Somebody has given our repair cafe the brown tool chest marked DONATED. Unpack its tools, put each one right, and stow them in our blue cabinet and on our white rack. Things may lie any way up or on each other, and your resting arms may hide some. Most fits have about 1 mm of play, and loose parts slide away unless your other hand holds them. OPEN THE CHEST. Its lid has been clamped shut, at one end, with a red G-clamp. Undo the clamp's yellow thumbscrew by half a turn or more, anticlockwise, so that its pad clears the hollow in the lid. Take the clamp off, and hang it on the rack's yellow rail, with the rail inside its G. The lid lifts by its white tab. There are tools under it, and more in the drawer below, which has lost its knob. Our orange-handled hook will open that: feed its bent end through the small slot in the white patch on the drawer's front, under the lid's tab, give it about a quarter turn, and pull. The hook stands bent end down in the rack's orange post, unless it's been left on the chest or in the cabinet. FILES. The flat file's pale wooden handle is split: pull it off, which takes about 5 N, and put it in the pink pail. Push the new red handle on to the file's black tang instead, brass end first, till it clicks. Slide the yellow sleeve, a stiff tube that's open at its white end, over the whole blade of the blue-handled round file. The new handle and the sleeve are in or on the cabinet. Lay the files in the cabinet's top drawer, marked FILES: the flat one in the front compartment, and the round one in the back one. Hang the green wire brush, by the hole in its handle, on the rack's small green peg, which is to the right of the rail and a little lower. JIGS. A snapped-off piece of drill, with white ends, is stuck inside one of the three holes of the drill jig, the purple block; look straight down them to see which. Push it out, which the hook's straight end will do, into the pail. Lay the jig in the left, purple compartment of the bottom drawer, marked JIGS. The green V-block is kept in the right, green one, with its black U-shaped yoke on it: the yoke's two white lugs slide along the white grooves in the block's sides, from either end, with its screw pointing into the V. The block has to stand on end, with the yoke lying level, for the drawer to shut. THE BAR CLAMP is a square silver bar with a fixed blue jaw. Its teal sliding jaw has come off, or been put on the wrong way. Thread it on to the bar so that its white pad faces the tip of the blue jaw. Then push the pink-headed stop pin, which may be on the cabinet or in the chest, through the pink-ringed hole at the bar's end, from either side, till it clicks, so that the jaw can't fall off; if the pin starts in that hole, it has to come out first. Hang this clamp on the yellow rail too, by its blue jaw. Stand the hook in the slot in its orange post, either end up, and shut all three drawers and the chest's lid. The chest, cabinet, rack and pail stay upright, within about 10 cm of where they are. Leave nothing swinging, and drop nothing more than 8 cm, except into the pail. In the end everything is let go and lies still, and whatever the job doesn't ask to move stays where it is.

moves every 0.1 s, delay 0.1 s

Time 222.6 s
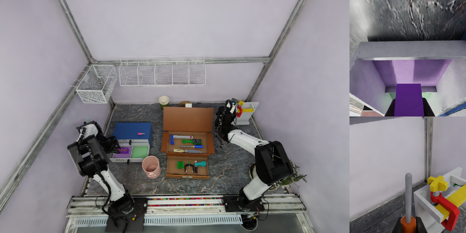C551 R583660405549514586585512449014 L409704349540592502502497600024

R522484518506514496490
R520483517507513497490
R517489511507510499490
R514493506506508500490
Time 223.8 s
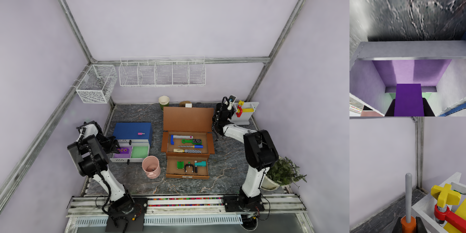C551 R588664413560509580579509440014 L409704349540592502502497600024

R509496498503504500490
R509495498503504500490
R509496498503504500490
R509496498503504501490
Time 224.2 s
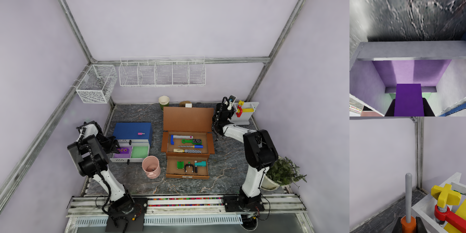C551 R589663414560508580579509440014 L409704349540592502502497600024

R508497498502504501490
R505499499501503500490
hold
hold
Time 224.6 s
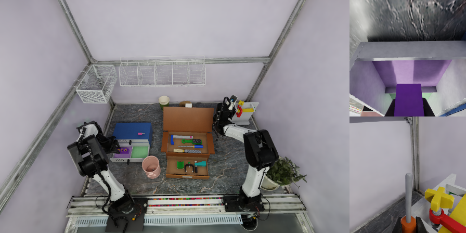C551 R591663413563507578577510437014 L409704349540592502502497600024

R499498500
R499497500
R499498500
R499498501
R499498501
R499498501
R499498500
R499498501
R499498500
R500498500
R500498500
R500498500
R500498500
R500498501
R500498500
R500499501
hold
R500501501
R499502501
R499503501
R500505501
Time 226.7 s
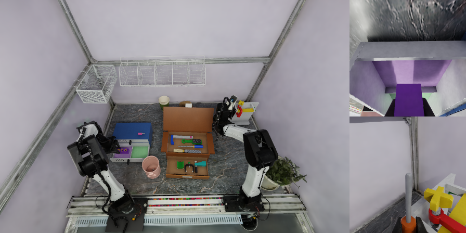C551 R591663413563507577577510437014 L409704349540592502502497600024

R500506501
R500508500
R499510501
R499511500
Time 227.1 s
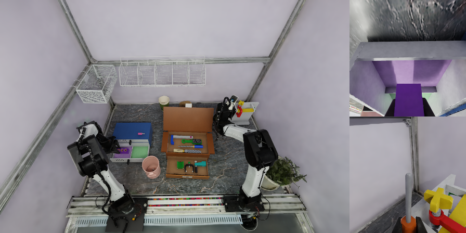C551 R591662413563506577577512437014 L409704349540592502502497600024

R499513500
R500514500
R500515500
R500516500
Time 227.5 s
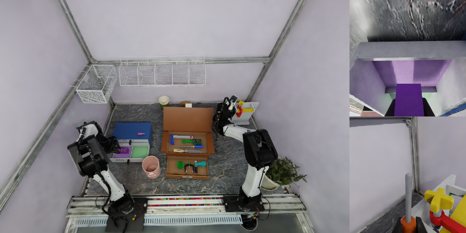C551 R591662413563506577577512437014 L409704349540592502502497600024

R500517499
R500517499
R500517499
R500517498497500500490
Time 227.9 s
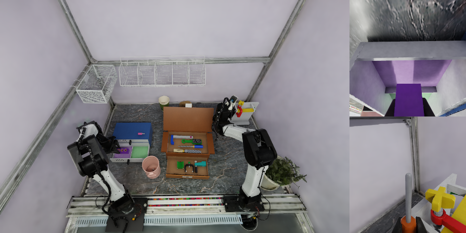C551 R591663414563505577577513437014 L409704349540592502502497600024

R500516498497500500490
R501515498497500499490
R501515498497500499490
R501516498496500499490
R500514498496500499490
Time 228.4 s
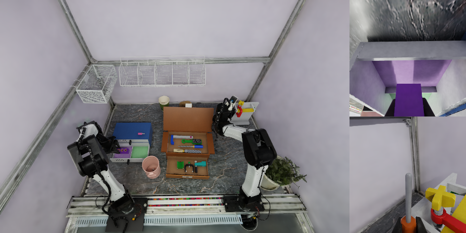C551 R591664414563505577577513437014 L409704349540592502502497600024

R500511499497500500490
R500511499497500500490
R500511499496500499490
R500511499496500499490
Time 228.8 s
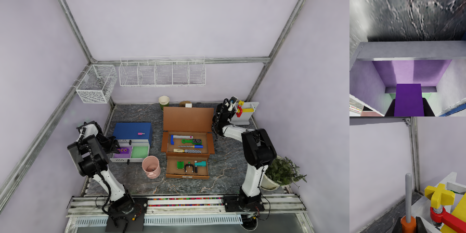C551 R591664413563505577576513437014 L409704349540592502502497600024

R500511500496500499490
R501510500496500499490
R501510500496500499490
R500510500496500499490
R499510500496499499490
R500510499496500499490
R500509498496500499490
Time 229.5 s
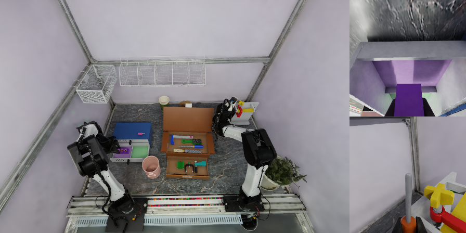C551 R591664413563504578576514437014 L409704349540592502502497600024

R500508498496500499490
R501508497496500499490
R501508496496500499490
R501508495496500499490
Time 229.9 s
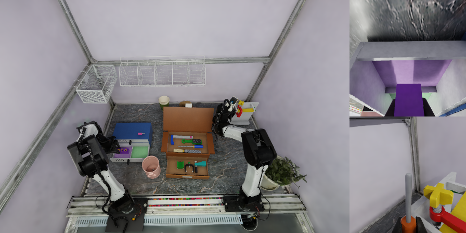C551 R591664413563504578576514437014 L409704349540592502502497600024

R501508496495500499490
R501508496495500499490
R501508497494500499490
R501508497494500499490
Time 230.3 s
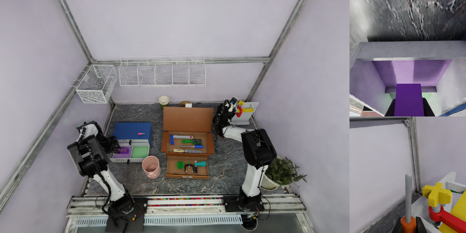C551 R591664413563503578576516437014 L409704349540592502502497600024

R501508497494500498490
R501508497494500498490
R501508497494500498490
R501508497494500498490
R500509498492499498490
R500509499490499498490
R500507500489499497490
R500506501489499497490
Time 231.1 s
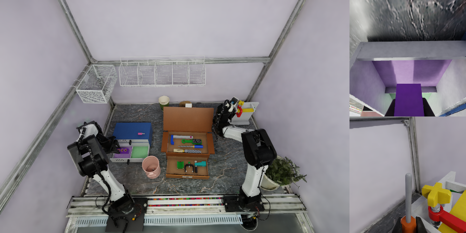C551 R591664413563504578576516437014 L409704349540592502502497600024

R500504501489499497490
R499503501489499497490
R499500502490499497490
R499496502492499498490
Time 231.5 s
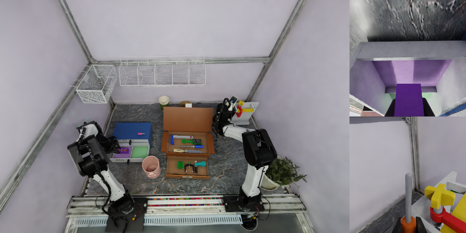C551 R591664414563506577576513437014 L409704349540592502502497600024

R500496500493499498490
R500497499495499498490
R500497499496499499490
R500496499497499499490
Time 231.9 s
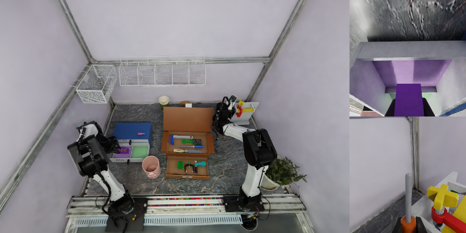C551 R591664414563509577577510436014 L409704349540592502502497600024

R500495499497499499490
R499496499497499499490
R499496499497499499490
R499496499497499499490
R500496498497499499490
R500497498497499499490
R500498498497499499490
R500499497497499499490
R499500497497499499490
R499501497497499499490
R500501497497499499490
R500501497497500499490
R500501497497500499490
R500501497497500499490
R500501497496500499490
R500501497496500499490
R500501497496500499490
R500501497497499499490
R500500497496499498490
R500500498496499498490
R500498499496499499490
R500495500496499499490
R500495500496499499490
R500496499497499499490
R500496499497499499490
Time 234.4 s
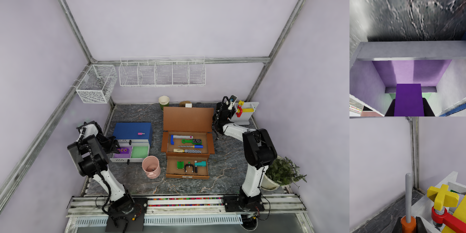C551 R591664414563509577576510436014 L409704349540592502502497600024

R499495499497499499490
R499496499497499499490
R499495499497499499490
R500496499497499499490
R500495499497499499490
R501495499497499499490 L499507501501500500490
R501494500497499499490 L498513503
R501494500497499499490 L497517503502500501490
R500494500497499499490 L498517504
R499494500497499499490 L498517503
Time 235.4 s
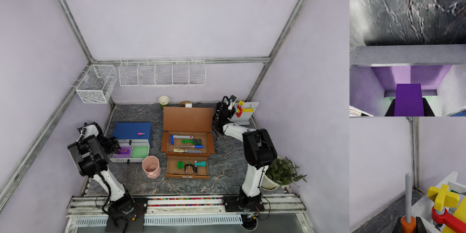C551 R591664414563509577576509436014 L409706349540592503502496600024

R499494500 L498516502
R499494499 L499515502499500500490
R500493499 L500516501
R500494499 L500517499
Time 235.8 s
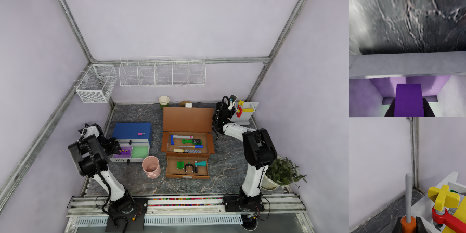C551 R591664414563510577576509436014 L409708349539592504502494600024

R500494499 L500517498497500498490
R499494499 L500514498497500498490
R499494499 L500512499
R500493499 L500509500
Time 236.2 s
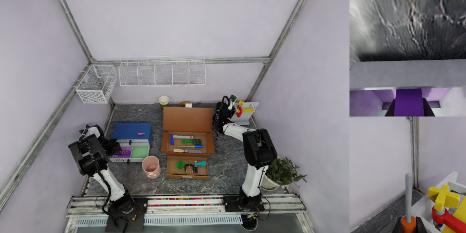C551 R591664414563510577576509436014 L409711349539592503502495600024

R500494499 L500508500
R500493499 L500508500
R500494499 L500508500
R500493499 L500507500
R499493499 L500504500
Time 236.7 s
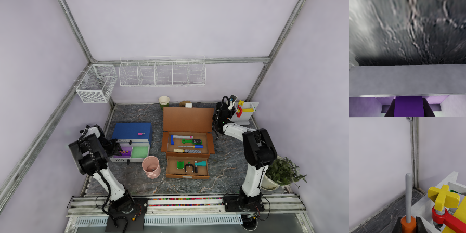C551 R591664414563510577576509436014 L409712349540592503502496600024

R499494499 L500504500
R500494499 L500504500
R500495499 L500504500
R500496499 L500504500
R499496499 L500504500
R500496499 L500504500
R499496499 L500504500
R500496499 L500504500
R500496499 L500504500
R500496499 L500504500
R499496499 L500504500
R499497499 L500504500
R500496499 L500504500
R500497499 L500504500
R500497499 L500504500
R499498499 L500504500
R499499499 L500504500
L500504500
L500504500
L500504500
L500504500
L500504500
L500504500
L500504500
L500504500
R500500499 L500504500
L500504500
R500501499 L500504500
R500502499 L500504500
R500502499 L500504500
R500502499 L500504500
R500502499 L500504500
R500502499 L500504500
R499502499 L500504500
R499502499 L500504500
R499502499 L500504500
R500502499 L500504500
R500499499500499499490 L500504500
R500496498502499499490 L500504500
R500496497 L500504500
R500496497 L500504500
R500495498 L500504500
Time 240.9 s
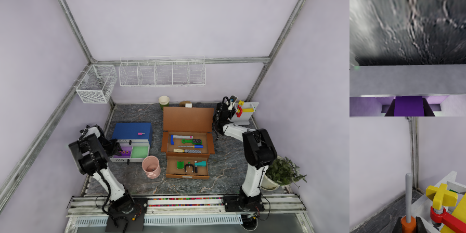C551 R591666414563510577577508436014 L409712349540592503502496600024

R500487499504500499490 L500504500
R500486499504500499490 L500504500
R500486499504501499490 L500504500
R500486499504501499490 L500504500
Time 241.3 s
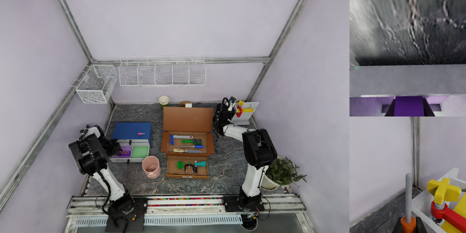C551 R591667414562510578577508437014 L409712349540592503502496600024

R501486499504501500490 L500504500
R501486499504501500490 L500504500
R501487498504501500490 L500504500
R501487498504501500490 L500504500
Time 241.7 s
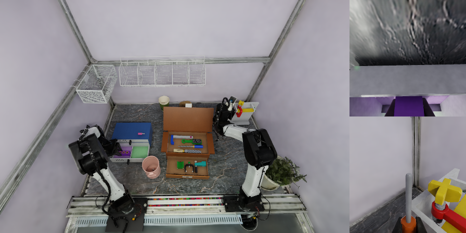C551 R591667414562510578578507438014 L409712349540592503502496600024

R501488498504501501490 L500504500
R501489498504501501490 L500504500
R501490499504501502490 L500504500
R500490499504501502490 L500504500
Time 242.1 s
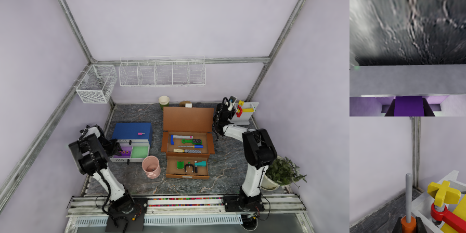C551 R591666414562509578578506437014 L409712349540592503502496600024

R500491499503500501490 L500504500
R500491499503500501490 L500504500
R500492499503500501490 L500504500
R500494500 L500504500
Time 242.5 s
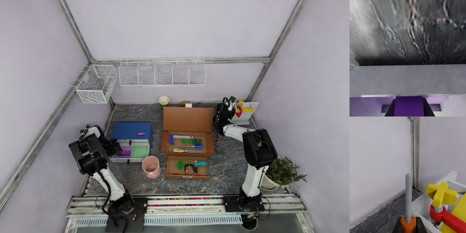C551 R591665414563509577577507437014 L409712349540592503502496600024

R500497501 L500504500
R499500502 L500504500
R498501503 L500504500
R498501503 L500504500
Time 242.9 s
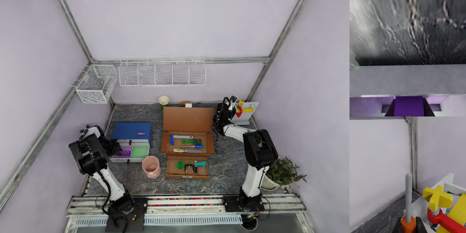C551 R592664413564507577576509436014 L409712349540592503502496600024

R498501503 L500504500
R498501503 L500504500
R498501503 L500504500
R499501502 L500504500
R499501502 L500504500
L500504500
L500504500
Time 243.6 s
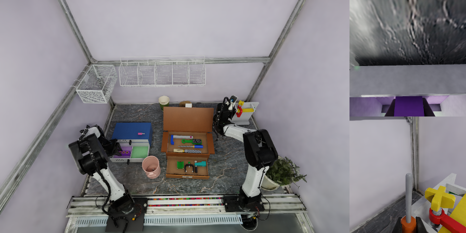C551 R591664413563507578577509437014 L409712349540592503502496600024

L500504500
R500502501 L500504500
R500503502 L500504500
R500504502 L500504500
R500505501 L500504500
R500508501 L500504500
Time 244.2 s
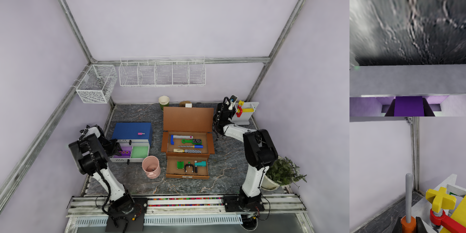C551 R591663414562507578577509437014 L409712349540592503502496600024

R500510501 L500504500
R500511501 L500504500
R500513501 L500504500
R500515501 L500504500
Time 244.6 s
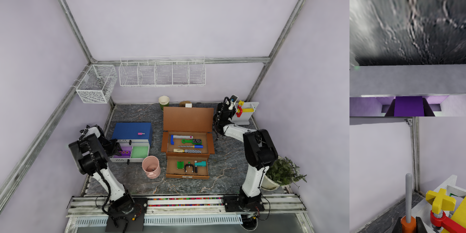C551 R591662414562506578577511437014 L409712349540592503502496600024

R500517501 L500504500
R499518501497500500490 L500504500
R499519500496500500490 L500504500
R500518500496501500490 L500504500
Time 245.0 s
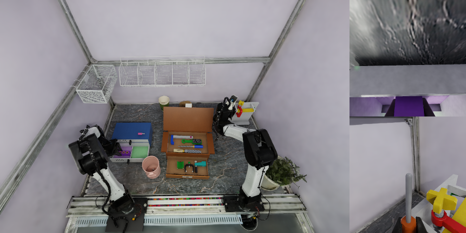C551 R591663414562506578577511438014 L409712349540592503502496600024

R500517500496500499490 L500504500
R500517500496500499490 L500504500
R500517500496500499490 L500504500
R500517500496500499490 L500504500
R500515500497500499490 L500504500
R500513499497500499490 L500504500
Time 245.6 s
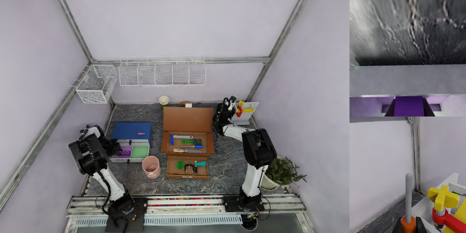C551 R591664414562506578577511437014 L409712349540592503502496600024

R500513499496500499490 L500504500
R500512499496500499490 L500504500
R500512499495500499490 L500504500
R500512499495501499490 L500504500
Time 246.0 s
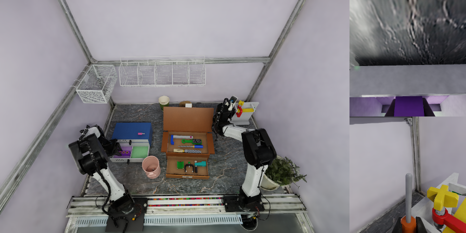C551 R591664414562505578577512438014 L409712349540592503502496600024

R500512499495500499490 L500504500
R500512499495500499490 L499504500
R500509499495500499490 L499504500500500500518
R500507499494500499490 L500504500500500500518
R501504500495500499490 L500504500500500500516
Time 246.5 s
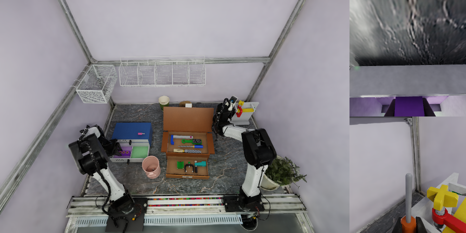C551 R591664414562505578577513438014 L409712349540592502502496600032

R501501500495500499490
R501498500495500499490 L499498499
R501495500495500499490 L499498499
R501494499496500499490 L500498499
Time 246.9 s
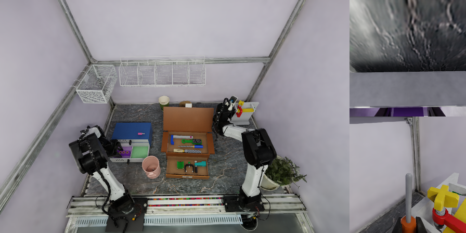C551 R591664414562505578577512438014 L409714349541591502502497600040

R502494499497500499490 L499498500
R502493498 L499497500
R501494498 L499497500
R501493498 L499497500
R501493498 L499497500
R502494498 L499497500
R502494498 L499498500
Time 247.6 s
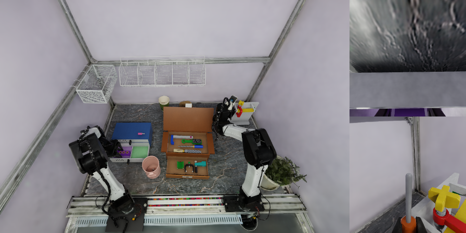C551 R591664415562506578577511437014 L409714349541591502502497600040

R502494498
R501494498
R501493498
R501494498
R502494497
R502494495498501500490
R501495494
R501496493
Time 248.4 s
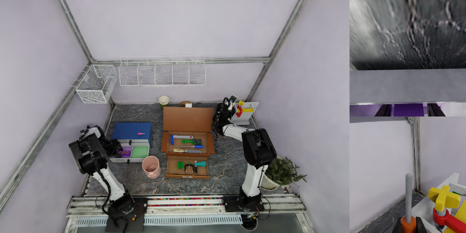C551 R591664414562506578577511437014 L409713349540591503502496600041

R501496493
R502496493
R501496494
R501496494
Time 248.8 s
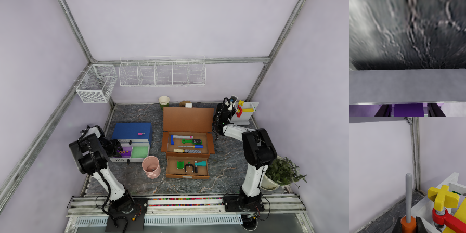C551 R591664414562506578577512437014 L409713349540591503502496600041

R501496494
R501496494
R501496495
R501495497
R501489498
